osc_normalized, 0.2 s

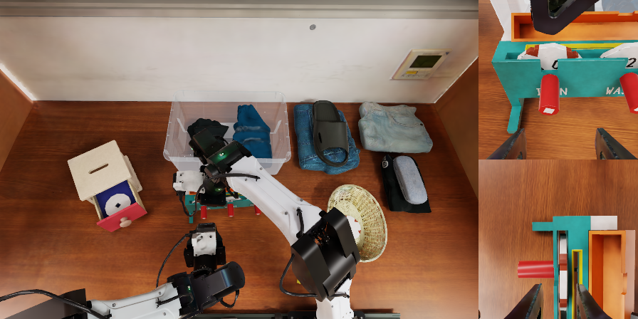R 311 81 133, -4 39 -92, 100 8 -1, 20. L 230 70 89, 91 7 -41, 7 -100 0, 45. Camera 60 -15 820, 47 -1 -88, 0 -100 1

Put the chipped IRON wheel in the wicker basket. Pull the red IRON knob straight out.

[0.007, -0.008, -0.003, -0.004, -0.007, -0.003, 0.59, 0.002, 0.001, -0.003, -0.007, -0.004, 0.001, 0.04]
